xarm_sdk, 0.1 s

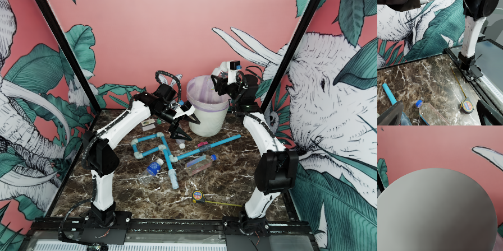R 514 -158 437, 84 53 6, 54 -84 -7, 51. L 280 -55 330, -33 -88 -35, -94 34 3, 92. Camera -175 -42 882, 65 1 -76, 4 -100 2
right.set_servo_cartesian([514.5, -158.0, 436.8, -48.9, -85.0, -98.7])
right.set_gripper_position(463)
left.set_servo_cartesian([280.3, -55.1, 329.7, 175.2, -69.6, -105.5])
left.set_gripper_position(840)

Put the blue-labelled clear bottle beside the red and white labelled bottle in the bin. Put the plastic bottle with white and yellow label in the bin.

right.set_servo_cartesian([570.7, -154.9, 361.2, -161.7, -75.7, 3.5])
right.set_gripper_position(326)
left.set_servo_cartesian([280.2, -54.9, 332.8, 176.7, -69.7, -106.7])
left.set_gripper_position(848)
